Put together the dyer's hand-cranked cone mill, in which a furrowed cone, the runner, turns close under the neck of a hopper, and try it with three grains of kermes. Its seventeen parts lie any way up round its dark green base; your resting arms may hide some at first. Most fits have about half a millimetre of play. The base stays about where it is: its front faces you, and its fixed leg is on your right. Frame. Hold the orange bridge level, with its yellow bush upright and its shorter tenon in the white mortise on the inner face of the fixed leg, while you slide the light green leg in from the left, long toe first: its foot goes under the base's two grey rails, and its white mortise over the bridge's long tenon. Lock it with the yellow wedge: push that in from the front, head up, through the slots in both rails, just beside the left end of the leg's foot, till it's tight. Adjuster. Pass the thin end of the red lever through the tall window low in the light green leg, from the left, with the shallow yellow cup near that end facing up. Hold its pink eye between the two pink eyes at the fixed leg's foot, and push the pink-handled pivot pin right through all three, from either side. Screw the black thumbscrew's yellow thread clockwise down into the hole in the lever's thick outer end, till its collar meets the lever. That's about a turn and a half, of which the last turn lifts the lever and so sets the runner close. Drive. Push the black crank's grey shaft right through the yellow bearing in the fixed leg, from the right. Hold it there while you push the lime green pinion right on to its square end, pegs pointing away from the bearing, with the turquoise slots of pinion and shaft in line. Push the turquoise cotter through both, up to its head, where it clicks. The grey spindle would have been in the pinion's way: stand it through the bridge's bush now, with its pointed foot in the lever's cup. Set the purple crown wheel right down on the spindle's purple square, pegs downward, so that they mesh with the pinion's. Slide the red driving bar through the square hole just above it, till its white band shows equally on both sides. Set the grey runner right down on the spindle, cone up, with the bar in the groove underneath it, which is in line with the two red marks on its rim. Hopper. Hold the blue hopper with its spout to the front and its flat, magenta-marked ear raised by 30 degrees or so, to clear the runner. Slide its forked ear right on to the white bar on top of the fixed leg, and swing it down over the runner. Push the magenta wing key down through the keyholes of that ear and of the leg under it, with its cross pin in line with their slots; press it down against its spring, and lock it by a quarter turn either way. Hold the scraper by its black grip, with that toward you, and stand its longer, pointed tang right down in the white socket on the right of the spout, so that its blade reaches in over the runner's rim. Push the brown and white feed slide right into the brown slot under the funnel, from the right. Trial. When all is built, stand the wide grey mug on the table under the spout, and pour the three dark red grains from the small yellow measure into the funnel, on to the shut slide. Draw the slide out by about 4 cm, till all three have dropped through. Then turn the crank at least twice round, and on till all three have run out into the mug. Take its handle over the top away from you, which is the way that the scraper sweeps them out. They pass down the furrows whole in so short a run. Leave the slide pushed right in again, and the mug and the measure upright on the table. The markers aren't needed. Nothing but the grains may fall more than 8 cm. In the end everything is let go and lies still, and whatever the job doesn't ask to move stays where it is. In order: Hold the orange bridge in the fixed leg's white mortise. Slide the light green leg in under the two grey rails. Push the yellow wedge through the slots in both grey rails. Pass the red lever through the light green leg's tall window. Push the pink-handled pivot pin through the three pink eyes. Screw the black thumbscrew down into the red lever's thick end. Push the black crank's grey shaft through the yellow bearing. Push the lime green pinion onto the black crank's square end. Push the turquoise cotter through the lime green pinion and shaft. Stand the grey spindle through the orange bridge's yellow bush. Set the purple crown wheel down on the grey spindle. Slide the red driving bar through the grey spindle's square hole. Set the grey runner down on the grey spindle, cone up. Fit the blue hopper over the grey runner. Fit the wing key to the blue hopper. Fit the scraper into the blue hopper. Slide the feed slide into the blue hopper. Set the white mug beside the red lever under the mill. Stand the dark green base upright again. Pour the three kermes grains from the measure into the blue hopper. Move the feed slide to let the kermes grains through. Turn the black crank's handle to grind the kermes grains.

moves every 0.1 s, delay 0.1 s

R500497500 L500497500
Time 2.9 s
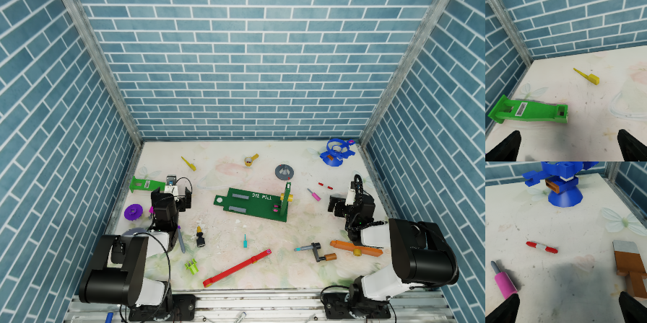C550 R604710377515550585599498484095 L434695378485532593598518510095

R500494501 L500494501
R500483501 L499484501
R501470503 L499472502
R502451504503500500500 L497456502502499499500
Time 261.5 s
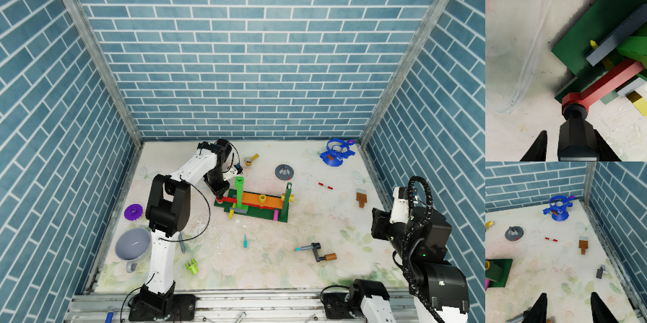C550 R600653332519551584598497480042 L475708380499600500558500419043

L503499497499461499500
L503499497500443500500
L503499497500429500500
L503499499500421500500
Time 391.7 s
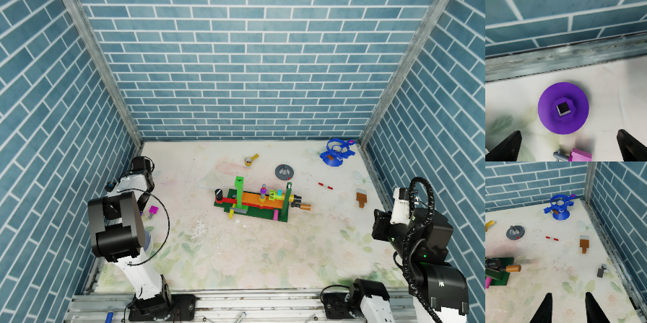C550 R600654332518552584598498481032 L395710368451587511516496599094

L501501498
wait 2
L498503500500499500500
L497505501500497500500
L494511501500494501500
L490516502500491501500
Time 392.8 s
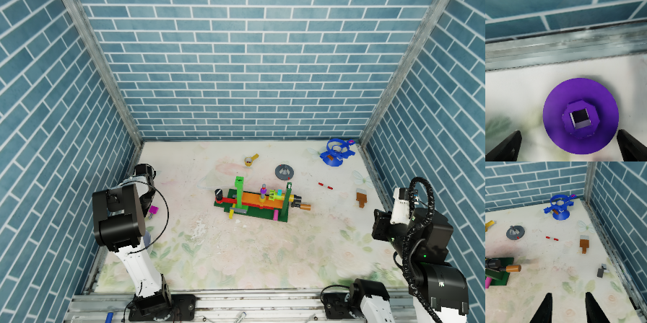C550 R600654332518552584598498481032 L394721365454589501508503600094

L485498510505497504500
L488498508504498504500
L491497507503499504500
L492495506503499504500
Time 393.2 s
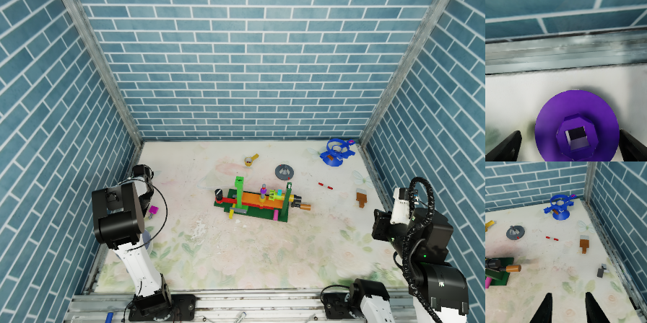C550 R600654332518552584598498481032 L392723366453588502506501600094

L493495505502499503500
L493495504502499503500
L493495503501499503500
L494495503501499503500
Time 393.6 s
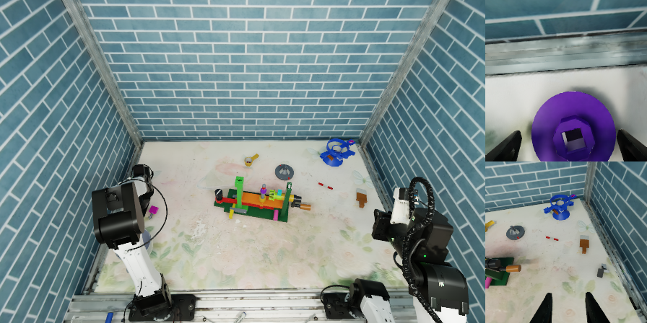C550 R600654332518552584598498481032 L392723367453588503505500600094

L495496503
L496496504
L498497503
L499499502
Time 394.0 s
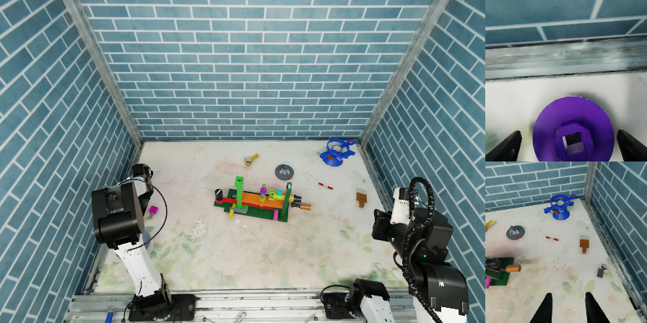C550 R600654332518552584598498481032 L390722367451587503505500600094

hold
hold
L500500500500500500463
L500500500500500500463
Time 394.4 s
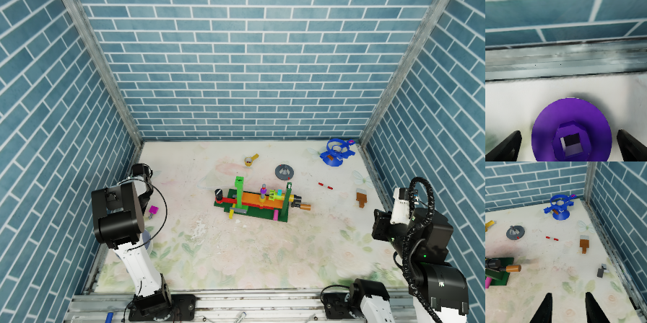C550 R600654332518552584598498481032 L390722367450587503505499600086

L500500500500500500479
L500500500500500500487
L500500500500500500487
L500500500500500500487
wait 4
L502494500
L503489499
L506478501500502500490
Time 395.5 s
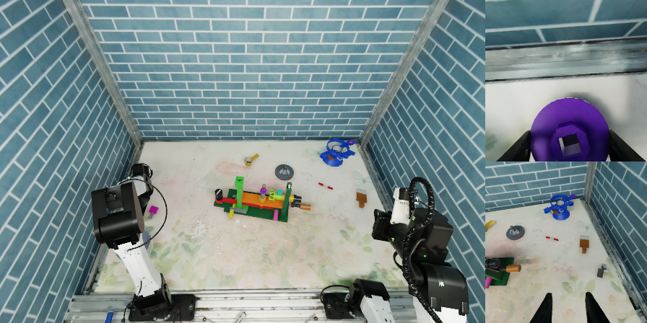C550 R600654332518552584598498481032 L390722367450587503505499600072

L510468502500504500490
L521456506501510499490
L533448510501516499490
L552446513500525498490
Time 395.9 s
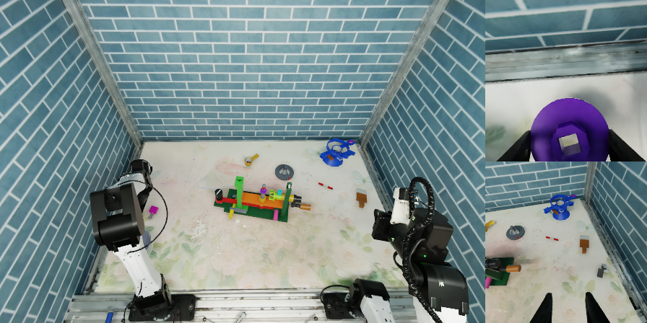C550 R600654332518552584598498481032 L392715369450587505508499600072

L565450513498532496490
L575454507497537495490
L578456503496539495490
L580456495496541495490
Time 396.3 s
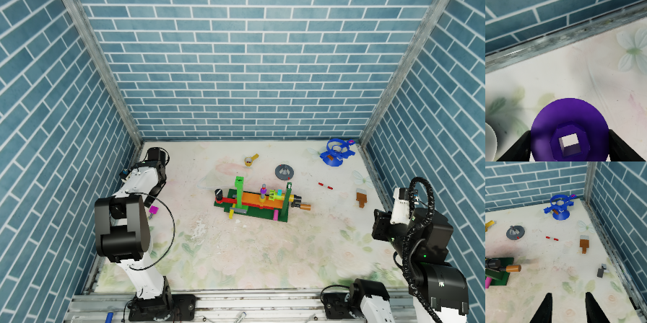C550 R600654332518552584598498481032 L411700374454587520537498593072

L580455491497542496490
L579456482497543496490
L577456476497544496490
L574457468497545497490
